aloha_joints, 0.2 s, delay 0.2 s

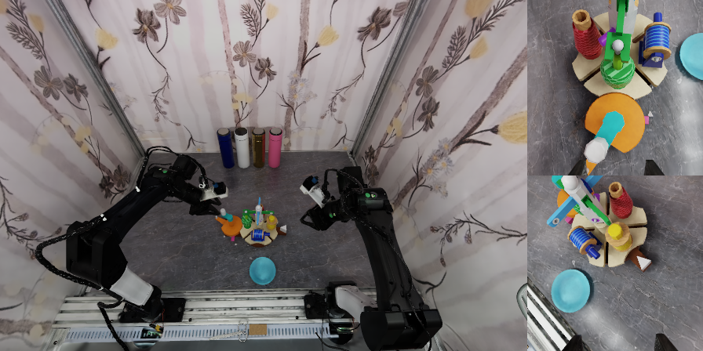R joints 1 64 72 -78 -31 -31, 210 -210 248, 28 53 -80, 65 -72 -24, 46. L joints -18 92 79 -60 38 64, 289 99 182, 2 -64 -77, -100 -2 -1, 37. Camera -141 -59 877, 64 -1 -77, -2 -100 0
[-0.318, 1.600, 1.374, -1.054, 0.660, 1.111, 0.37, 0.019, 1.118, 1.263, -1.360, -0.543, -0.533, 0.45]

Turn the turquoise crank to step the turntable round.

[-0.318, 1.614, 1.380, -1.062, 0.665, 1.116, 0.38, 0.019, 1.118, 1.263, -1.360, -0.543, -0.533, 0.45]
